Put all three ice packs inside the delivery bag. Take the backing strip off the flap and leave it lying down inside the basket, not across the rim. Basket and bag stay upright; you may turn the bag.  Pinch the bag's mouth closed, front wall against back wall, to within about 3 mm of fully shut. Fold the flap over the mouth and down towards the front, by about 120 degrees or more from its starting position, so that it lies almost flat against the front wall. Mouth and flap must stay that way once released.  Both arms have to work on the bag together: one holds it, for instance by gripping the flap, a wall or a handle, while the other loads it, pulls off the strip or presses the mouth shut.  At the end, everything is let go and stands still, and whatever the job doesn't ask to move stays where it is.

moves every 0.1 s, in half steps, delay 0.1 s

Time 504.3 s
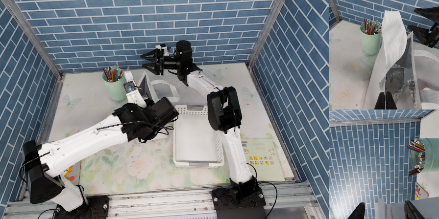C556 R473651415401501512501600499050 L475646352471547583592489538003

L524510505497496516498
L524510507498498510498
L520510505500498506498
L520510505500498504498
L522510505500498504498
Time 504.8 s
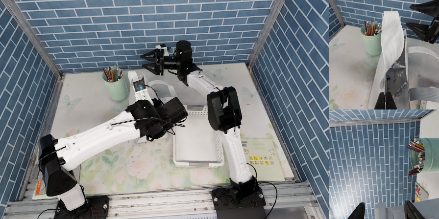C556 R473651415401501512501600499050 L479647353467547582592499538003

L524510507
L524510507
L520508507
L518508507
L514508505502500494498
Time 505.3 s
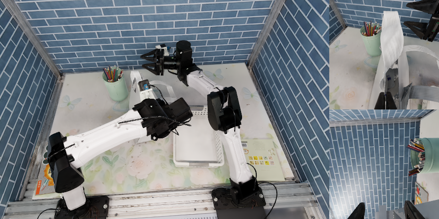C556 R473651415401501512501600499050 L481648354465546582592504538003

L514506505502500492498
L514508505502500492498
L514508505502500492498
L514508505502500492498
L514508505502500492498
L514508505502500492498
L514508505502500492498
L514506505502500492498
L514508505500498492498
L514508505500498492498
L518508507502498492498
L522510507502498492498
L526512507502498492498
